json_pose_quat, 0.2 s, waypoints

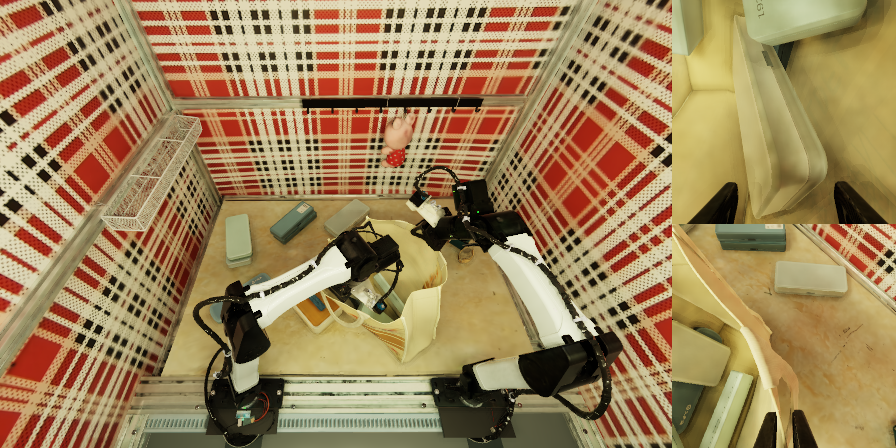R 344 -164 293, 50 48 -72, 75 -66 8, 9. L 236 37 206, 33 14 -94, -72 68 -15, 58. Camera -118 57 886, 63 0 -77, 0 -100 -1
{"right": {"position": [0.344, -0.164, 0.293], "rotation": [0.120, -0.841, -0.393, -0.352], "gripper": 0.009}, "left": {"position": [0.236, 0.037, 0.206], "rotation": [0.180, -0.401, 0.898, -0.005], "gripper": 0.058}}

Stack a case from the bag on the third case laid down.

{"right": {"gripper": 0.000}, "left": {"position": [0.243, 0.039, 0.193], "rotation": [0.178, -0.397, 0.900, -0.005]}}
